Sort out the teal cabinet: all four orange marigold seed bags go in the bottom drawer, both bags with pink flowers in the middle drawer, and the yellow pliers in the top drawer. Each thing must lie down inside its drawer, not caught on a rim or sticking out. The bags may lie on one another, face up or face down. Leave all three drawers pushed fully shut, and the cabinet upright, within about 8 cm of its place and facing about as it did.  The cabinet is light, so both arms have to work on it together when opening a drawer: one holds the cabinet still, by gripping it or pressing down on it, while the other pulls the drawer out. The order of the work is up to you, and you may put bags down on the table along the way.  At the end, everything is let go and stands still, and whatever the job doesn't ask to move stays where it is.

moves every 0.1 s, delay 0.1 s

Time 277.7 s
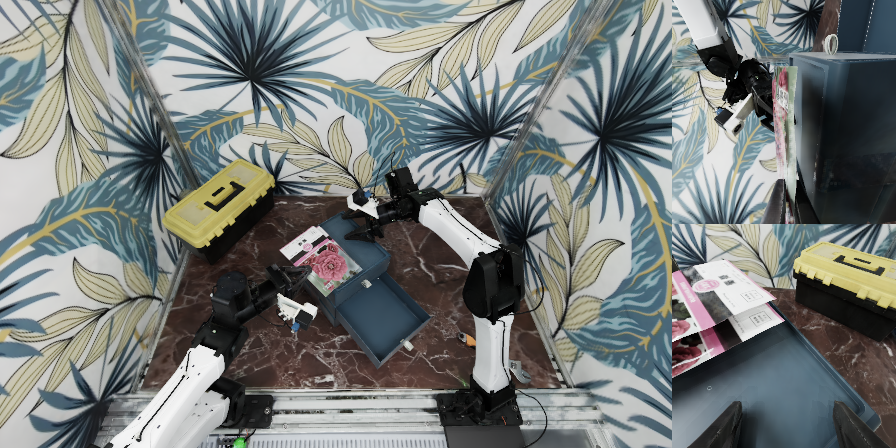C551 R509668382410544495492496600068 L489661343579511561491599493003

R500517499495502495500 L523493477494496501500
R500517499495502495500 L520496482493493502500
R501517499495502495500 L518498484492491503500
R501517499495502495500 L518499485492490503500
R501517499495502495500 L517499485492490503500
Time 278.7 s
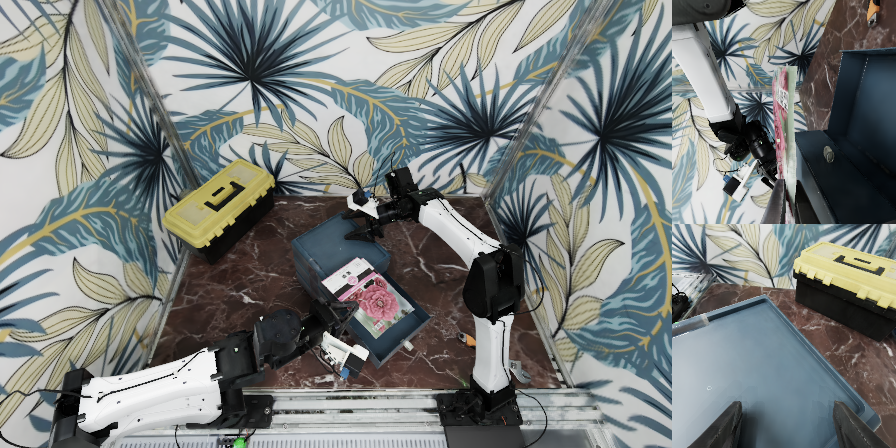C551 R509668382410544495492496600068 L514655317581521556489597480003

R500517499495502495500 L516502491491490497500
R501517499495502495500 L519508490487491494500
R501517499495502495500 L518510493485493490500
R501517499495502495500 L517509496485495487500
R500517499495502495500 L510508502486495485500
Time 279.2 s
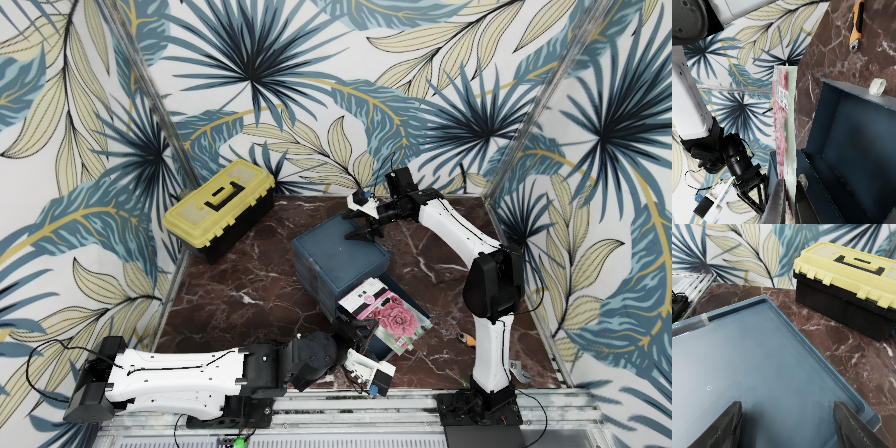C551 R509668382410544495492496600068 L524660311578528556490594466003

R500517499495502495500 L508512503487496485500
R501517499495502495500 L507522507487497487500
R501517499495502495500 L507526512487497488500
R500517499495502495500 L507528517488498489500
R500517499495502495500 L507528519490498491500
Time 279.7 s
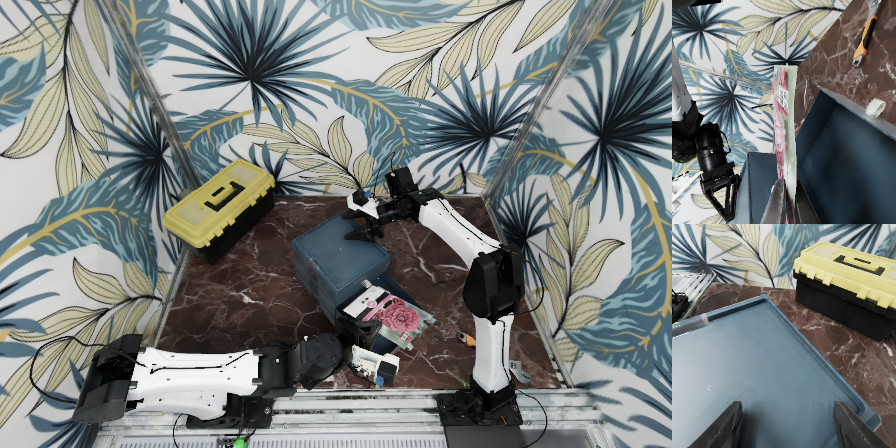C551 R509668382410544495492496600068 L527668314577527558506588452003

R501517499495502495500 L506526519494500494500
R501517499495502495500 L506523518497502498500
R501517499495502495500 L504520516502504502500
R501517499495502495500 L504518514505505505500
R501517499495502495500 L502517510507506509500
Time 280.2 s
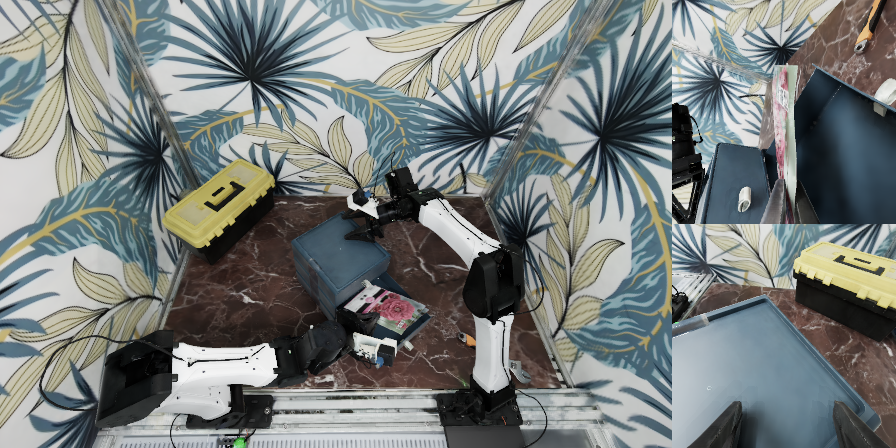C551 R509668382410544495492496600068 L528679323575530559509584447003

R501517499495502495500 L501517508508507511500
R500517499495502495500 L500516507509507513508
R500517499495502495500 L501516507509508514500
R501517499495502495500 L502514505509508514514
R501517499495502495500 L502512504509509514500
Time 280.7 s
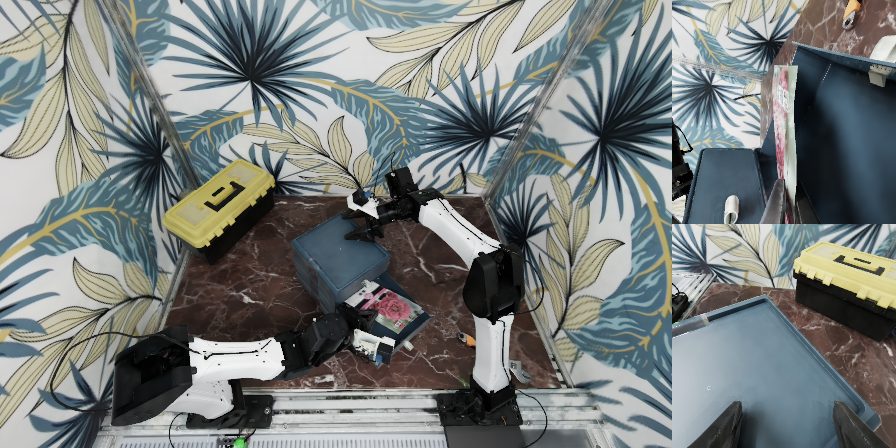C551 R509668382410544495492496600068 L528685327574535557495588453006

R501517499495502495500 L503509503508509515500
R501517499495502495500 L503509503508510515494
R501517499495502495500 L505509503507510516495
R500517499495502495500 L504512503506510517500
R500517499495502495500 L506512504504510517500
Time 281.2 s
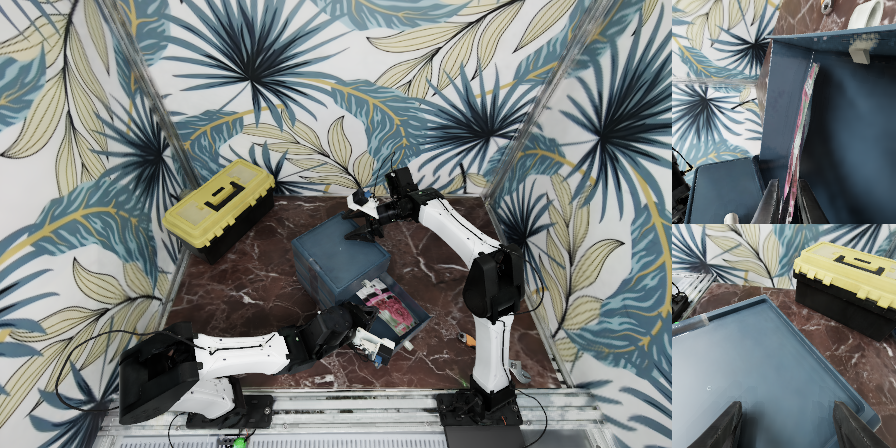C551 R509668382410544495492496600068 L529687329573541555478590462011

R500517499495502495500 L507512505502509517500
R501517499495502495500 L508512505499509518513
R501517499495502495500 L508512503497508518513
R500517499495502495500 L507511501494507519519
R500517499495502495500 L506512500491505519512
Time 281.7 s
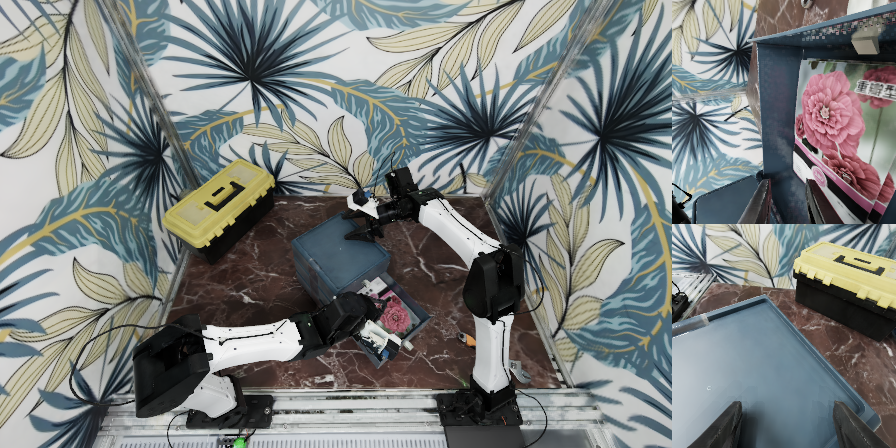C551 R509668382410544495492496600068 L533687332570551550462586466026

R501517499495502495500 L503515498489504520516
R501517499495502495500 L499518497488504520510
R501517499495502495500 L494522495486504520512
R500517499495502495500 L491523494485504520507
R501517499495502495500 L490522493485504519511
